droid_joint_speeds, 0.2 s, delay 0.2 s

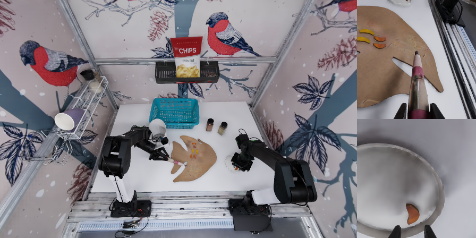R joints 3 83 42 -51 1 41, 202 -295 32, -4 0 -100, -62 -78 3, 24. L joints -7 106 64 -65 57 88, 243 129 102, -29 -80 -52, -94 12 33, 24. Camera -118 60 891, 63 -1 -77, -1 -100 0

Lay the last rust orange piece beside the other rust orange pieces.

[0.00, 0.00, 0.00, 0.00, 0.00, 0.00, 0.73, 0.00, 0.00, 0.00, 0.00, 0.00, 0.00, 1.00]
